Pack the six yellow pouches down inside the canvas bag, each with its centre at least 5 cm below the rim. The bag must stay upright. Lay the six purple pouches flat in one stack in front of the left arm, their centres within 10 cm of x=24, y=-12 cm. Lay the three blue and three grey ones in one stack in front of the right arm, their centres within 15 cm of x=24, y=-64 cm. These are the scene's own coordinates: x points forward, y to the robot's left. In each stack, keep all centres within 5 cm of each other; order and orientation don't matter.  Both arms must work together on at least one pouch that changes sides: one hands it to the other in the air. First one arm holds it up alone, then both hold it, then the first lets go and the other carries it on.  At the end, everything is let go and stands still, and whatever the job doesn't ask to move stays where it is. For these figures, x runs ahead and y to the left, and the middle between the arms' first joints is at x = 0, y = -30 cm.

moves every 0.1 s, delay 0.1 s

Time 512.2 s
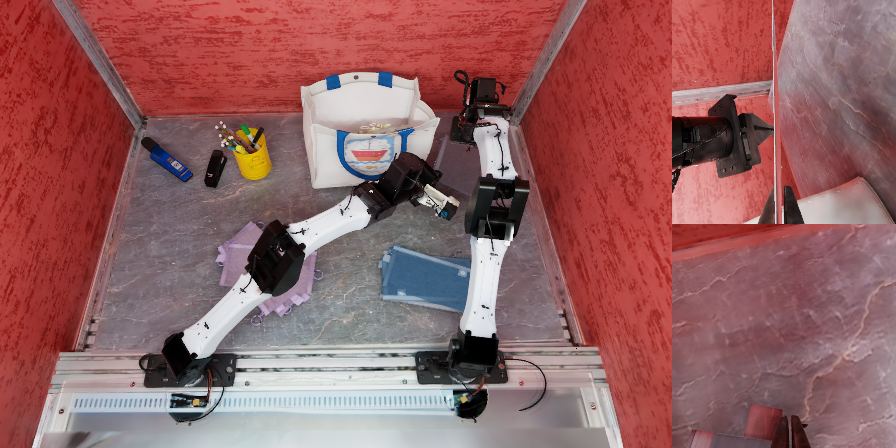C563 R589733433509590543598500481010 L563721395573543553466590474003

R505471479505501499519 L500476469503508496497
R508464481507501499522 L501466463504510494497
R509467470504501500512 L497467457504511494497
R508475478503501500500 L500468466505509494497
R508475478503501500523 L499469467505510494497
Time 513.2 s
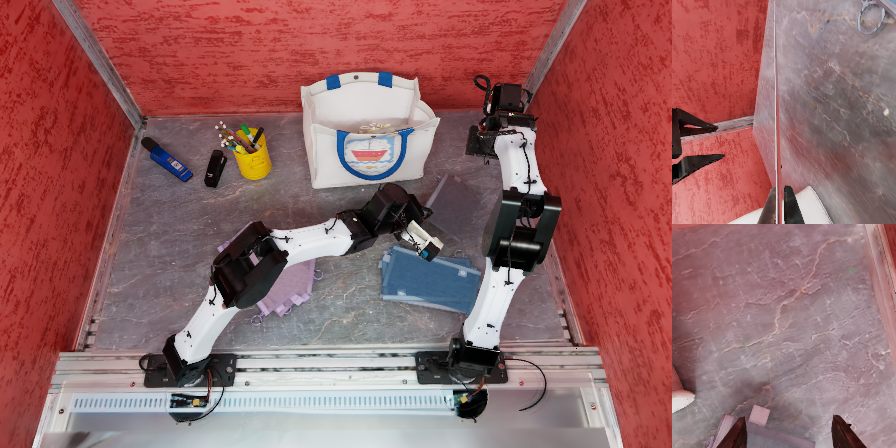C563 R593711414511587548598499479053 L556717370582543539462590479004

R514490466496500502500 L487479458503512496497
R510494474497500501500 L485478456503512496497
R505497484 L486477455504513495497
R498502492 L484479456504513495497
R497505495498499502500 L483483456503513495497
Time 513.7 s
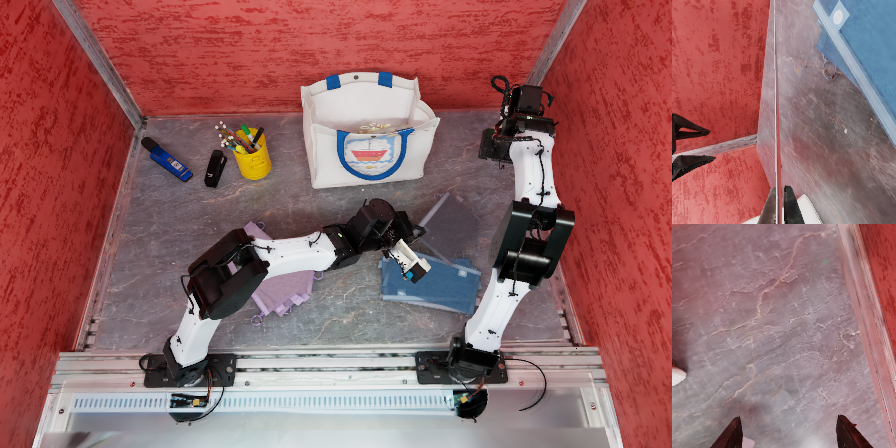C563 R598707407511588547598499478056 L548715354586543528460590484004

R497506495498499502500 L481486457503513496497
R497505495 L480488457503513496497
R497504496 L479491458503513496497
R499502498 L479493458503513496497
R499499499 L486493470503510496497
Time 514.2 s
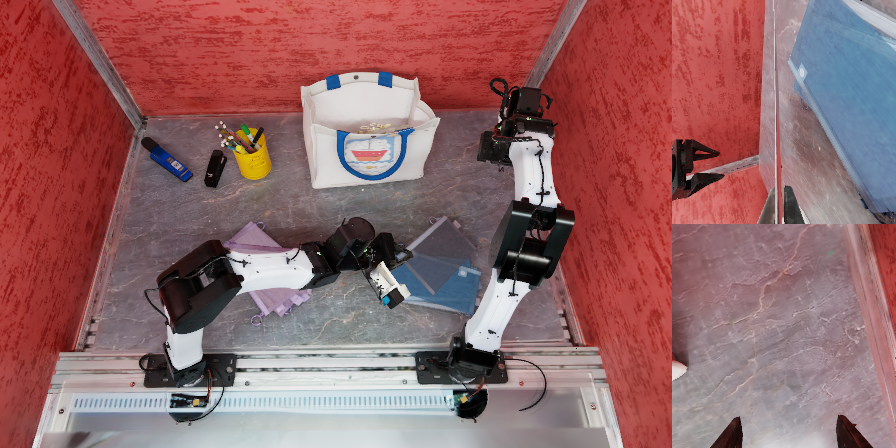C563 R597709405509589545598500479056 L539716339589543517458590489004

L491494477503509496497
L494495482503507496497
R501498500 L495503485502506496497
L497508488502505497497
L500507492502504497497
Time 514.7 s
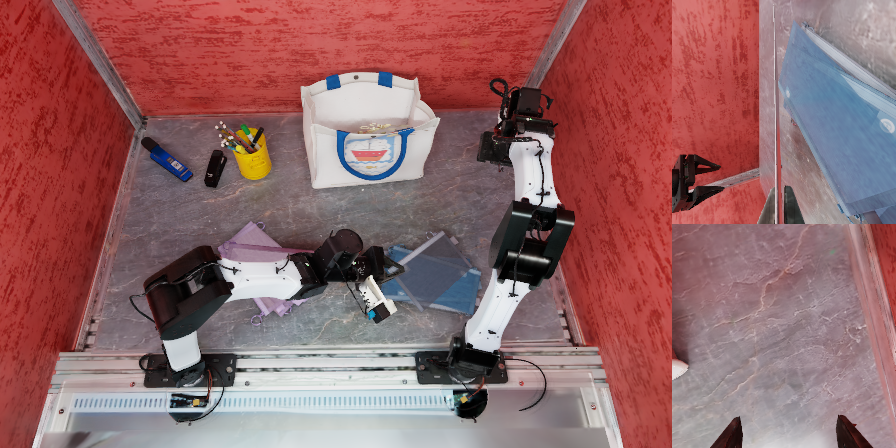C563 R597708405509589545598500479056 L535718333590542512459591492004

L502508494502503497497
L498521495501503499514
L493533496500503501512
L490538496500502502509
L492532496
